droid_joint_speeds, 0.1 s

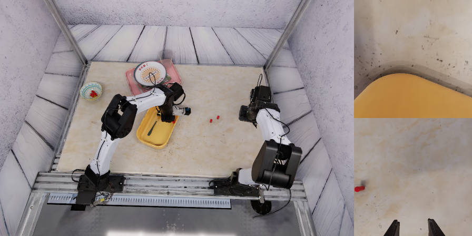R joints -10 80 55 -41 0 -1, 316 -364 122, 41 -7 -91, -17 -99 0, 30. L joints -40 132 101 -56 4 46, 340 12 16, 1 -8 -100, -100 -8 0, 9. Camera -165 -37 951, 48 1 -87, 3 -100 1

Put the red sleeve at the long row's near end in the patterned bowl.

[0.00, 0.00, 0.00, 0.00, 0.00, 0.00, 0.66, 0.01, -0.04, 0.00, -0.07, 0.01, 0.02, 0.97]
